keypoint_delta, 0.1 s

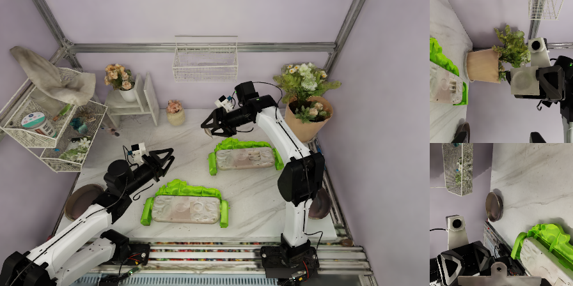R -28 613 517, -87 49 0, 49 87 12, 53. L -163 643 421, 69 7 72, 10 -99 0, 44. Camera 894, -1 81 59, 100 1 0

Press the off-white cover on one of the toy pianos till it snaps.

R536510496532571527542527519 L472506462503599496455590467
